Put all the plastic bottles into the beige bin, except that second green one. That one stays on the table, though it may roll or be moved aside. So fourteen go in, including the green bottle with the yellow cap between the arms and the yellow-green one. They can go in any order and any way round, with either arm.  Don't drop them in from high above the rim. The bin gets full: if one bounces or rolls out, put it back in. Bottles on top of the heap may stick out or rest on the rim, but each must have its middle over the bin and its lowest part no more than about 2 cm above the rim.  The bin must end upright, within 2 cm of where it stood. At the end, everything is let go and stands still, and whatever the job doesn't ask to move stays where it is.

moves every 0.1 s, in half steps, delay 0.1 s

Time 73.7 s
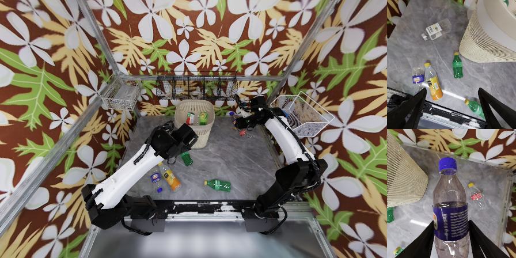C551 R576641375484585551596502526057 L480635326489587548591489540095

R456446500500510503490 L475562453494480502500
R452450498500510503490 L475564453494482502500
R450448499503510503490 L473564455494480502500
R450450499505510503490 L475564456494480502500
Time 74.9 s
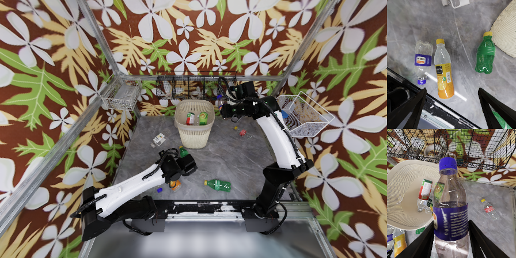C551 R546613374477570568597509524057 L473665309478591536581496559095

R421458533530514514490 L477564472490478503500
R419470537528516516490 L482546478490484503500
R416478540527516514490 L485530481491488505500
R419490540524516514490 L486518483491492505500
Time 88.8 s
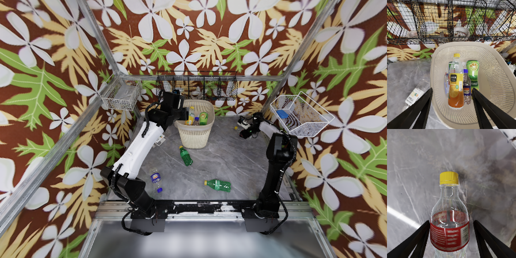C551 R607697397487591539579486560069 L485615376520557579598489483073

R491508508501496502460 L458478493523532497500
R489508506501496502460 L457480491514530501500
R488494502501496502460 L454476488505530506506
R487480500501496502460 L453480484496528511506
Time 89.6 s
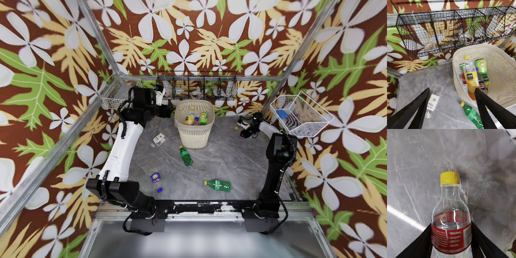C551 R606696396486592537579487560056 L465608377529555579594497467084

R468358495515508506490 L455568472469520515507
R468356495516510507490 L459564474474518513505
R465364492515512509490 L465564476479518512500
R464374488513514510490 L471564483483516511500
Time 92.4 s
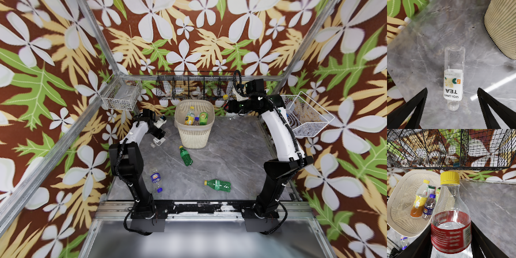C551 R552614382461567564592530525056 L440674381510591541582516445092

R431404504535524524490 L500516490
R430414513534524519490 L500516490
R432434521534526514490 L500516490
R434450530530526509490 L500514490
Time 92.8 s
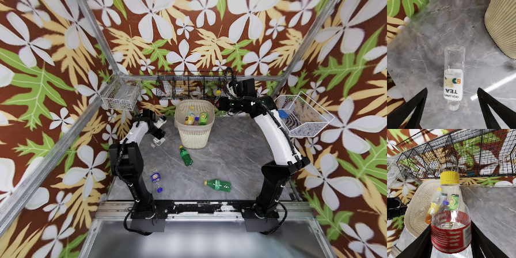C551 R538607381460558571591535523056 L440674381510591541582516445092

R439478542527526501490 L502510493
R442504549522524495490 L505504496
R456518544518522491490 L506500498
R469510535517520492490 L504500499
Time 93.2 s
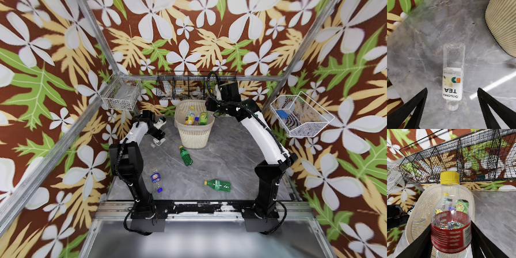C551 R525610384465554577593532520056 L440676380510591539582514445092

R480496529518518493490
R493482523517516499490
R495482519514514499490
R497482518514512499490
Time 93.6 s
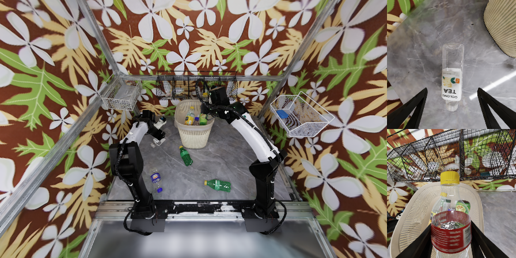C551 R521616387472555579595525516056 L440676380511591539582514445092

R493486516514510499490
R491488515512508498490
R493490513512508498490
R493496513509508498490
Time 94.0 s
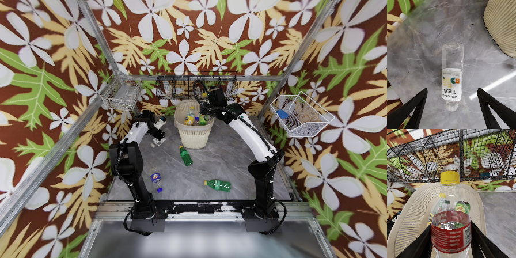C551 R520618388475555580596523515056 L440676380511591539582514445092

R493494513510508497490
R492494512510508497490
R493488511510506500490
R498482510511506501490
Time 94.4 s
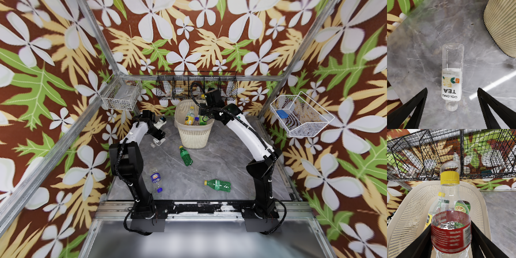C551 R519621389477556580597521513056 L440676380511591539582514445092

R500478510511506501490
R500478510511506501490
R502478509511506501490
R501478507511506501490
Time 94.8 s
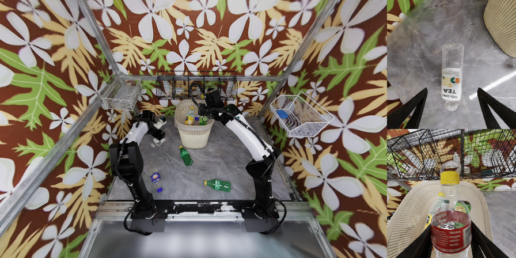C551 R519621389477556580597521513056 L440676380511591539582513445092

R501480507508504501490
R500486503506502501490
R501490502
R500490503
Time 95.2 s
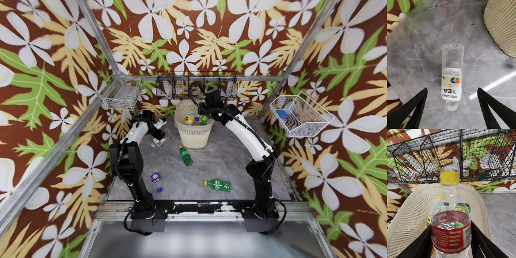C551 R519619390479553582597521512056 L440676380511591539582513445092

R500492500
R499494498
hold
hold
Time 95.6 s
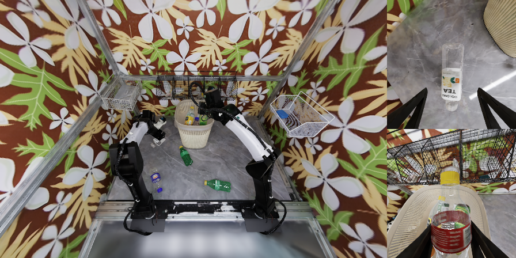C551 R519618390479552583597521512056 L440676380511591539582513445092

hold
R500496500500500500520 L500522503500504500500
R500496500500500500520 L499546506501508502500
R500498500500500500518 L501572514501508502500
R500506497 L500582526503508500500
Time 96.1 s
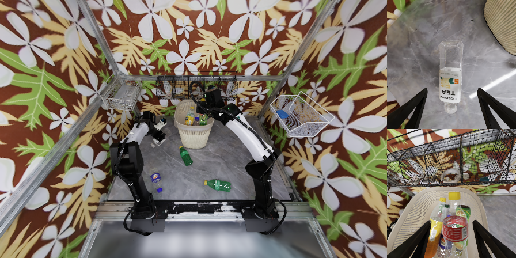C551 R519616390478550584597522512074 L440680379512592537581513443092

R506500488497498497500 L499570534507506499493
R510486477500496497500 L499558537510504500493
R519482456509488498500 L499536534513502500484
R531478436517480499500 L500524531513502500488
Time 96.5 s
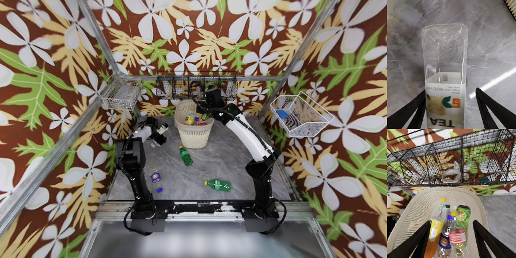C551 R519617389478551583597520513075 L440694380512593534580511441083

R535464423525474503500 L500508526512502498460
R529440428536468509500 L501500520510502500460
R522444436534466511500 L501494514507502499460
R521466437528464506500 L502494512507502499460
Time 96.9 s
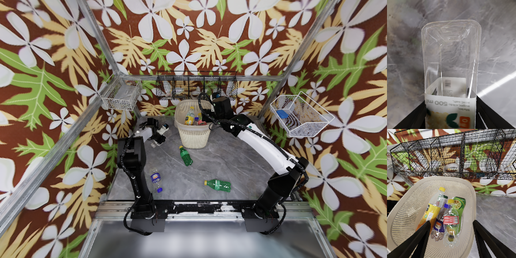C551 R525618377471546584596516525075 L440697383512592537580513441056

R518484436517462499505 L501482507504502499460
R518496434509462492505 L502468506504500499460
R517504429501462489508 L503444503507500499490
R517514422493462485506 L504418499509498498490
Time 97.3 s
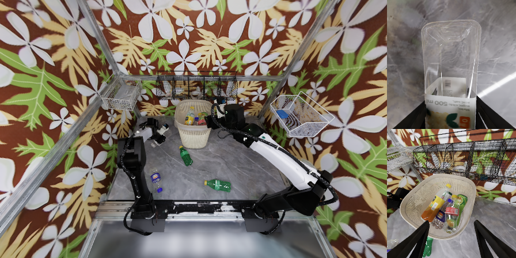C551 R528616367458540581590511541080 L440697383512592537580513441056

R518532421486464480509 L506392498512494498490
R521548418481466477506 L507366502517492499490
R523562417478468476508 L507352505522490498490
R524568416480468478506 L505354503522488498490
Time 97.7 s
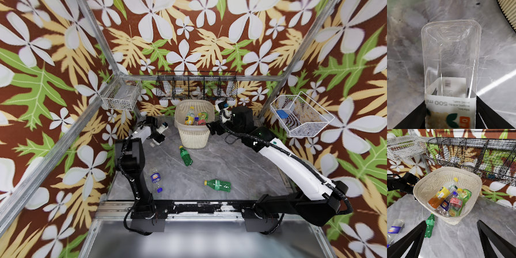C551 R529616357449546573583505555090 L441689381512592538581513443056

R526568417481470480500 L509364498520486496490
R526566417482470481500 L510370497519486498490
R525562420483472483500 L511372494519486498490
R524566421483472483500 L509368495519486498490
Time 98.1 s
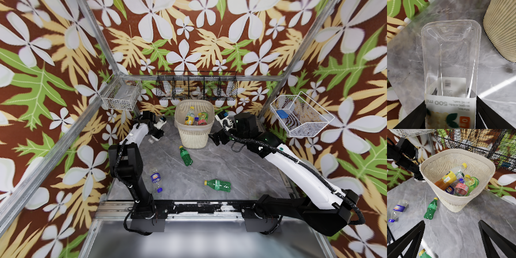C551 R532624347445556563576501565095 L442674380512589544584515448056

R524566421485474484500 L505364493517486499490
R524568421485474484500 L505364493517486499490
R523566420485474484500 L507366489517486499490
R521566421482474484500 L509370485516486497490
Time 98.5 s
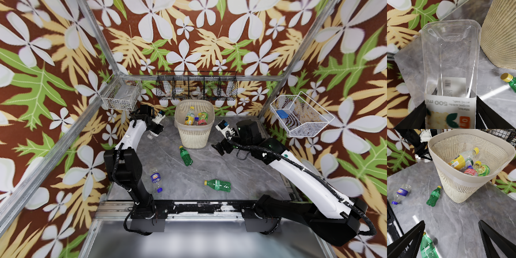C551 R535632338444563554568498573095 L443659381511586549586516452056

R519566422482476484500 L510370484516486497490
R518570421482476484500 L511368486516484497490
R519572418482476484500 L515370483516484497490
R519572418482474484500 L518372481515486496490
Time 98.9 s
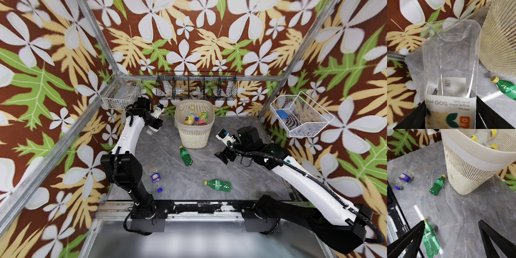C551 R538640329445570546561496579095 L445645381511584554589516457056

R519570418482476484500 L522378480515486496490
R520572420482476484500 L526386481513486494490
R520572420482476484500 L536400484512488493490
R521572421482476484500 L541412487511488494490
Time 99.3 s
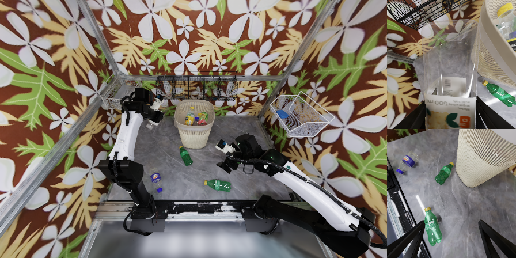C551 R540649320447576537552495585095 L450627380511579561591517461056

R520572420482476484500 L546428491511488491490
R521572421482478484500 L551434492512488490490
R521574421483478485500 L552432494517490489490
R524572424485480484500 L554424497521490488490
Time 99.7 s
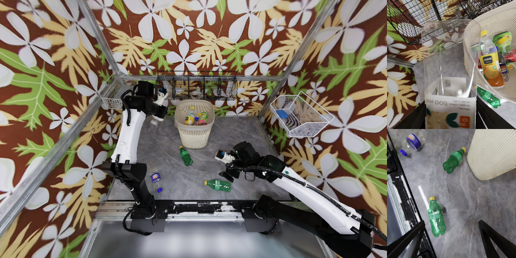C551 R542658311450582528542495591095 L460617378514575565592514463056

R525574426483480483500 L554420500526490487490
R526574430483480483500 L554418500528490487490
R525578436484478480500 L555420504530490486490
R523582440484476477500 L556412509536488484490
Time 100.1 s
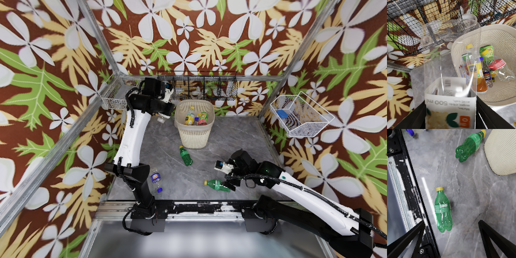C551 R543667302453586519532497595095 L470609377518570569592512464056

R519564454488480482500 L560410513539486481490
R516548469489486486500 L565412517538484480490
R515528480491494492500 L566428521534482478490
R513520484492496493500 L565444527529480479490
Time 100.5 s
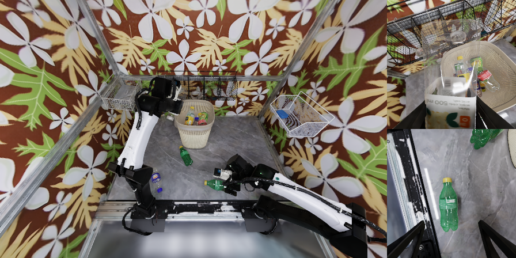C551 R544674298459590512522498597095 L483604378521561576593510466056

R513518484492498496500 L561468538522478480490
R513518484492500496500 L559492545515478480490
R513518484492500496500 L550504542510478481490
R512514483492500496500 L537500537512478483490
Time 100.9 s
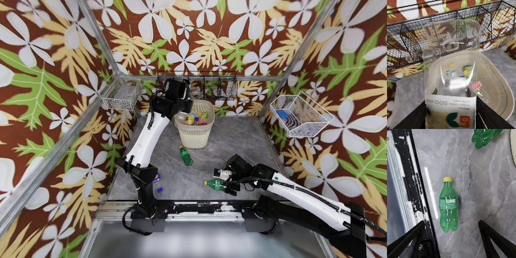C551 R544675297459591511521498598095 L495606382522558579595505470056

R509508485493500498500 L527486527513480484490
R506504488 L514478520513482487490
R504502492 L511484520512484490490
R502502493 L508484519511486491490
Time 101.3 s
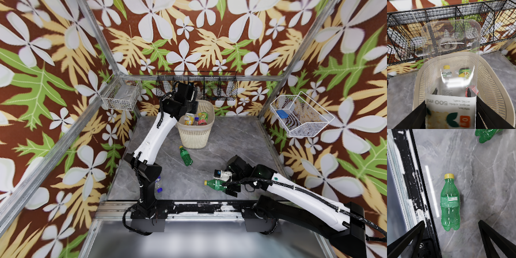C551 R545677296461591509521499598095 L501610385520558579597501476056

L508484517511488491490
L508486517509490492490
L508486517509490492490
L509488514508490494490
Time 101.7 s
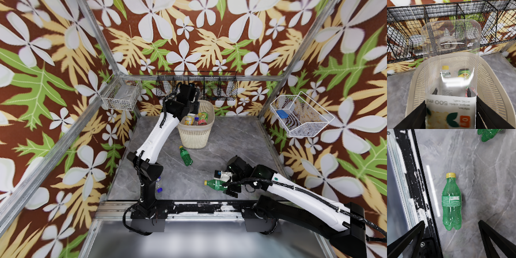C551 R546677295461592508521501598095 L502612386519558579598499478056

L509486514508490494490
L509482514511490494490
L503474510512490493490
L499466508513492494490
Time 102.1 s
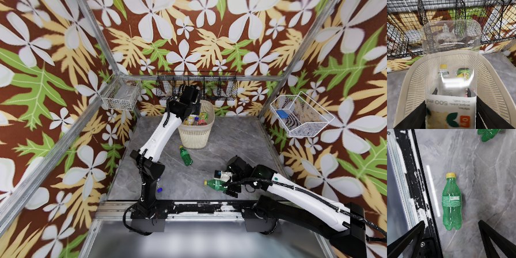C551 R546677295461592508521501598095 L504616387518560578598498479056

L498464507513492494490
L495466507512492496490
L495466507512492496490
L497466505512492496490
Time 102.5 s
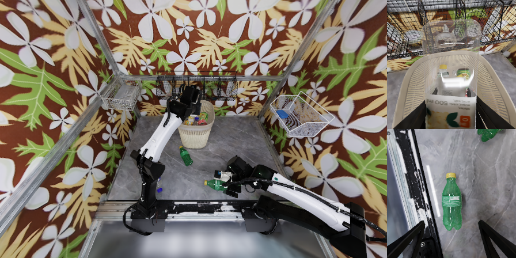C551 R546677295461592508521501598095 L504616387517559579598498480056

L497466505512494496490
L498472504510496497490
L498480504507498497490
L498488501
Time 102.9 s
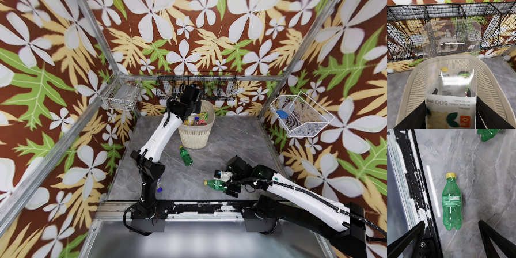C551 R546677295461592508521501598095 L504613388516556581598497483056

L499492498
L499494496
L499496496
L498498494
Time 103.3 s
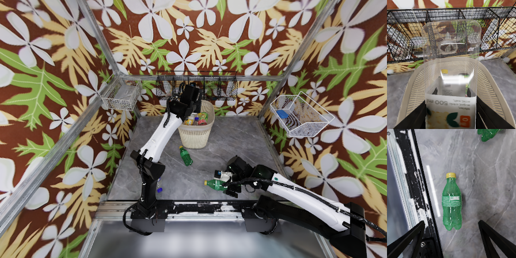C551 R546677295461592508521501598095 L504612389516554582598497483056

L498498494
L498498494
L499498496
L499496496
L499494496
L499494496
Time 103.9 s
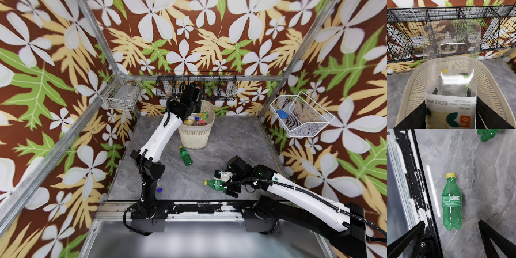C551 R546677295461592508521501598095 L504612389516555582598497483056

hold
hold
L500504500
L501504502
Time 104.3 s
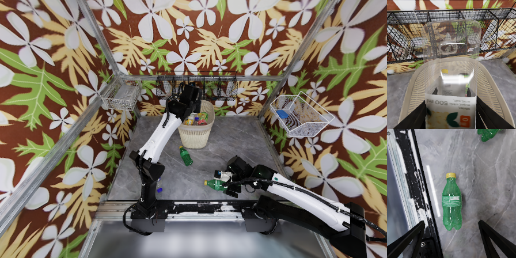C551 R546677295461592508521501598095 L504611388516554583598497483056

L501504502
R493516503500498500500 L500502500498500501520
R485534504500496500500 L500502500498500501520
R481554505500494500500 L500500500498500501518
R477564506501494502500 L500498500
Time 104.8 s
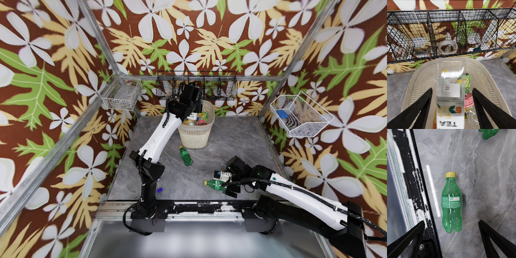C551 R545680295461592507521501598095 L504611388516554583598497483074

R472564507504494505500 L497490490500500500500
R469560510505496506500 L494488479502500499500
R469550512505496506493 L483494460506498498500
R469542512505498506493 L473492445513496494500
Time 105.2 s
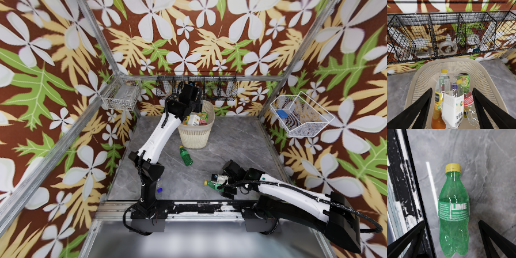C551 R544692295463593505519502598094 L503610386516554583598497483074

R472530513505498506483 L468486438522492490500
R478522510505500506487 L467474447530490486500
R483512508504500505460 L469480456529486485500
R488504504505500503460 L467490460524484485500
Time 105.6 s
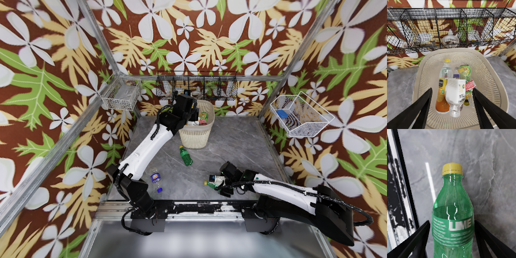C551 R542697296461592506519501598069 L498612374517549585599495483074

R493502503503498500460 L467498460514482489500
R494502502503498500460 L465502457507480489500
R498488504502500499460 L461502452497478493509
R500474503503500500460 L457510447489476496509
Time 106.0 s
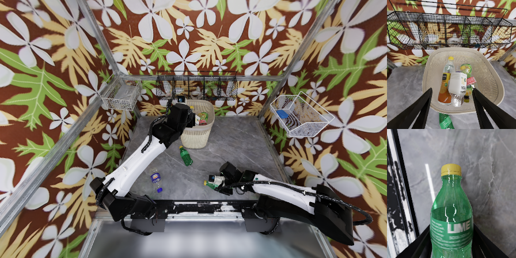C551 R541697296460591507518501598056 L493611365514543589599491489076

R499448506503504500490 L453524443477474500510
R499422511504508505490 L451540439470472504506
R495406519505514506490 L449548441468474505508
R501406520505518506490 L447548440471474506505
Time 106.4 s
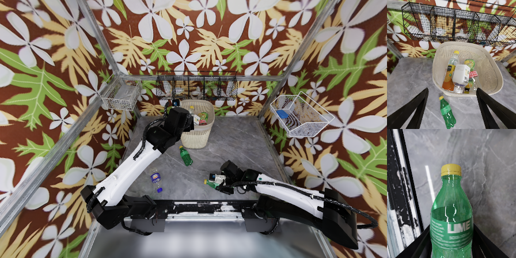C551 R540690297458590509520500598056 L488612357507550586599488499089

R505410519503522503490 L444550440474476506500
R506412521503524503490 L445552439477476506500
R507410525504528505490 L448562442478478508500
R506408529504528505490 L450572445476478509500
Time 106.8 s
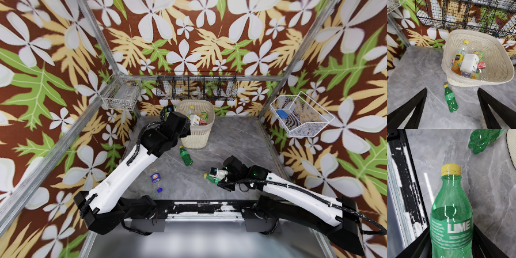C551 R539676300455588515528499596056 L482616348499558581599488510093

R505408532505530506490 L450574448476480509500
R504406533505530506490 L451572449478480510500
R503410536503530507490 L451570449478482510500
R505410537503530507490 L453566451479482509500
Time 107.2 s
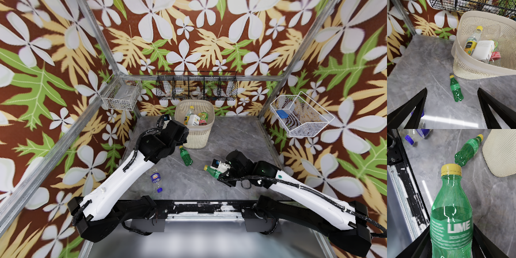C551 R538662304452585523540498592056 L476625341493566575598490518093

R503414542503528507490 L453566451479482509500
R500416541503528507490 L453568451478482510500
R498416545506528508490 L451568449478484510500
R498416548506528508490 L451570449478484510500
